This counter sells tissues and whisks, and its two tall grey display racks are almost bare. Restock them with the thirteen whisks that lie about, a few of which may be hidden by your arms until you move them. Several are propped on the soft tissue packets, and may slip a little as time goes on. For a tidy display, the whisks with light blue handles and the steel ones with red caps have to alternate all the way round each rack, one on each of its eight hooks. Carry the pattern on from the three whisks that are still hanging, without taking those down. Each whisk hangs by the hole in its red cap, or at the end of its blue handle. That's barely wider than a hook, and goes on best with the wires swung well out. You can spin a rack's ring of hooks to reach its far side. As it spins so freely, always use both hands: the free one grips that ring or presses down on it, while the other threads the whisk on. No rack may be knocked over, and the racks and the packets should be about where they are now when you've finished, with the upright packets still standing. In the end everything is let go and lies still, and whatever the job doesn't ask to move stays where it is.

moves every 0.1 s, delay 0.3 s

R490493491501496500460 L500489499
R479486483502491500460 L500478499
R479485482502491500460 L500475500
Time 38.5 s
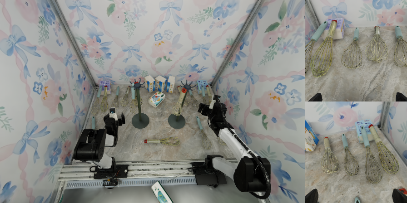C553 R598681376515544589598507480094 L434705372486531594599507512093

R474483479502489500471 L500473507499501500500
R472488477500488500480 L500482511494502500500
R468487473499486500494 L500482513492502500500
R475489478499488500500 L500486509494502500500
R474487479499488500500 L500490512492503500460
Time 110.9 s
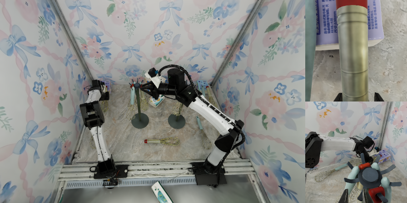C553 R486627364408525530532503595018 L402720421497588548600499508040

R510491508501503501500 L499481514510500500500
R510491509501503501500 L500487511507500499500
R509494509 L501491509506500499500
R508496510 L501493510506500499500
R508498511500503500500 L501495510505500499500
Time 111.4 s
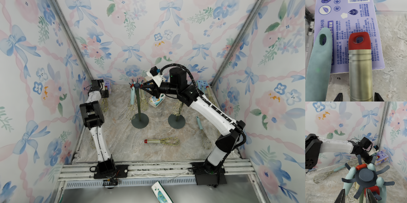C553 R488625365408523532533502594025 L400716429493578563600502509040

R507499511 L501498510505500499500
R505499510 L501499510504500498500
R505499508 L501497509504500499500
R504498505 L501494509505500499500
R503498502 L502492508505500499500
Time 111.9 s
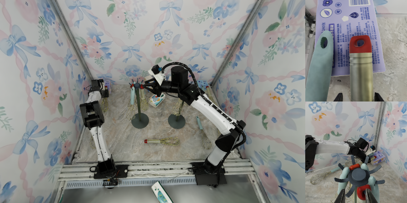C553 R490624368409523534535502594025 L399716430493577564600502509040

R503498502 L502492508505500499500
R503498502 L502493507504501499500
R503498502 L502493506504501499500
L502495505
L501496504
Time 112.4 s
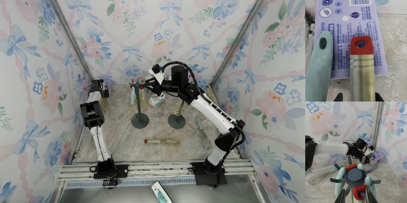C553 R490624369409523535536502593025 L399717431493576564600501510040

R499503499 L501498502
R499503499
hold
hold
hold
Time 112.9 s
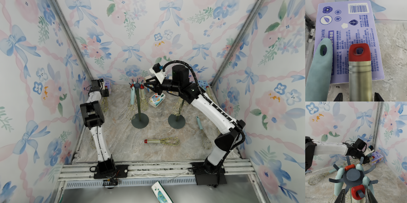C553 R491624370409523535536502593025 L400715432494574567600500509040

L500500500499500500460
L500500500499500500460
L500501499499500500476
L500502498499500500476
L500502498499500500476
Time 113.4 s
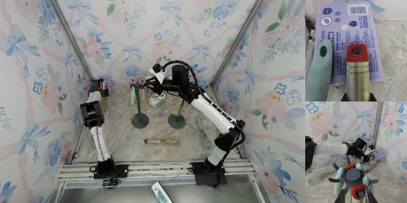C553 R491624370409523535536502593025 L400715433494574567600500509026

R499504502 L501487496
R498508504499501499500 L501472494
R497509504 L501469495
R496512506498501499500 L501455495
R496513507 L501441495
R496514508498501498500 L502429494504500501490
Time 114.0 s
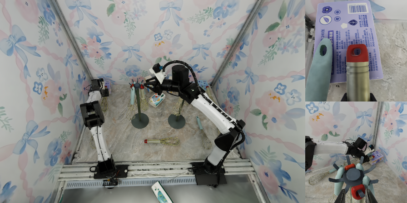C553 R491624370409523535536502593025 L400715432495576565600500509026

R497512506 L501432495505500502490
R497511506 L505430490506500502490
R498510506498501499500 L509434484506501502490
R497511507 L512435479506501502490
R498511507 L510445482506501501490
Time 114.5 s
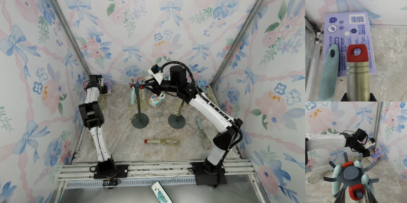C553 R490627371410525534536503593025 L400704431495577564600499509026

R498509506 L515451478506502502490
R500505504 L521459473506503502490
R500504503 L526461467507504502490
R500504503 L520459478509503503490
R500504503 L519452481513503504490
